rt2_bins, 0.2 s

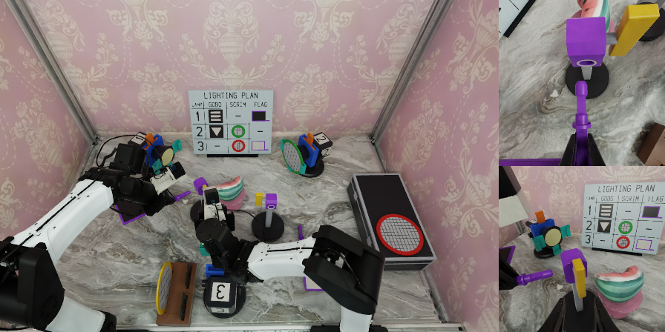R 316 60 174, 94 27 -20, 27 -96 -5, 28. L 341 174 155, 34 -44 -83, -84 -53 -6, 10. Camera -127 -39 879, 63 -1 -77, -1 -100 1

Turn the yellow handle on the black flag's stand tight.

0 128 128 128 128 128 128 179 128 128 128 128 128 128 255
